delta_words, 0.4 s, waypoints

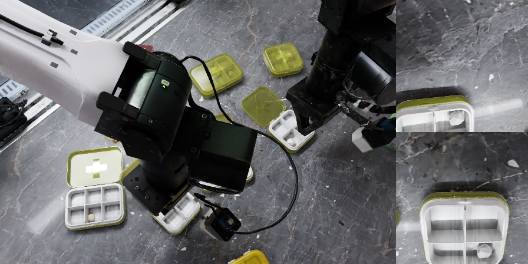R -42 498 152, -1 100 -4, -68 -3 -74, 31. L 183 499 267, -6 97 -22, -74 -19 -65, 7. Camera 569, 0 89 46, 100 0 0

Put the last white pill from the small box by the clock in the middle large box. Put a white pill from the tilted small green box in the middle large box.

R left 2 down 7 near 1 tipnear 1 tipleft 1 open 1 L left 6 down 6 tipaway 1 cw 1 tipleft 2 open 1
